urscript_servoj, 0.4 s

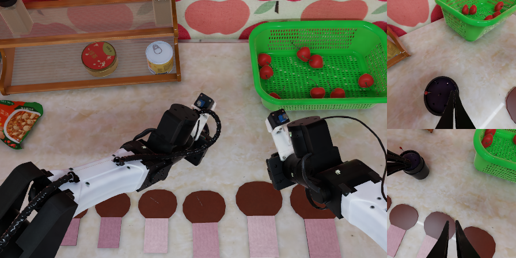R joints 21 77 47 -25 -1 0, 318 -181 113, 52 21 -83, 37 -93 0, 13. L joints -39 112 66 5 -3 -2, 405 -18 83, 61 -45 -65, -59 -81 0, 2. Camera 0 1 848, 48 0 -88, -1 -100 0
servoj([0.3584, 1.3504, 0.8155, -0.4340, -0.0099, -0.0060]) # right
rq_move(221) # right
servoj([-0.6860, 1.9484, 1.1567, 0.0825, -0.0493, -0.0406]) # left
rq_move(251) # left

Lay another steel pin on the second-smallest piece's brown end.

rq_move(222) # right
servoj([-0.6862, 1.8890, 1.2177, -0.0438, -0.0521, -0.0430]) # left
rq_move(255) # left
